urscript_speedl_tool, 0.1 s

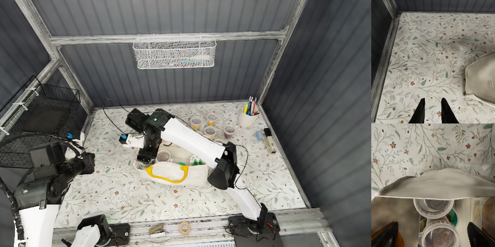R -163 622 364, -30 95 10, 12 -6 99, 81. L -367 563 315, -5 66 75, 100 0 7, 21. Camera 825, -1 76 65, 100 1 0

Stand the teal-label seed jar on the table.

speedl(in_tool([0.000, 0.000, 0.042, -0.01, -0.06, -0.02]), a=5) # right
rq_move(33) # right
speedl(in_tool([0.000, 0.000, 0.000, 0.00, 0.00, 0.00]), a=5) # left
rq_move(196) # left
